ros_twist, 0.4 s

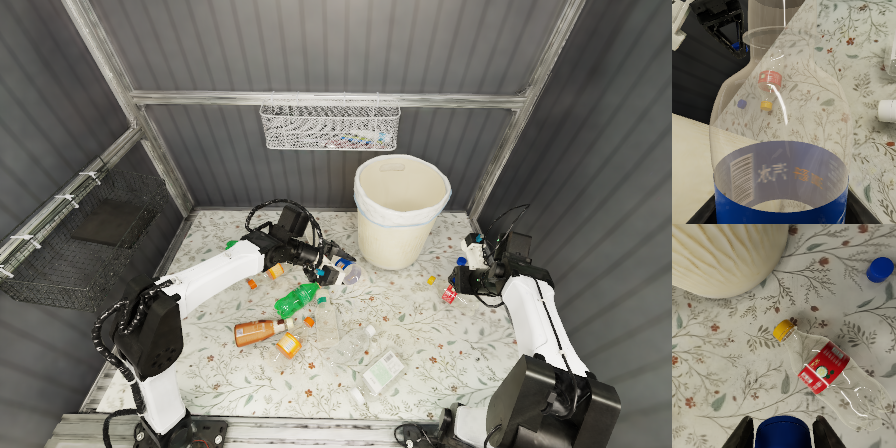R 335 -374 158, 52 16 -84, 4 -99 -16, 29. L 333 -74 205, -6 -88 -47, -63 40 -67, 57. Camera -62 -59 809, 68 2 -74, 2 -100 -1

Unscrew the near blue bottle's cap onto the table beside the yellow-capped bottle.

right_twist: {linear: {x: 0.205, y: -0.089, z: -0.096}, angular: {x: -0.28, y: 0.38, z: -0.29}}
right_gripper: {position: 0.000}
left_twist: {linear: {x: 0.000, y: 0.000, z: 0.000}, angular: {x: 0.00, y: 0.00, z: 0.00}}
left_gripper: {position: 0.016}
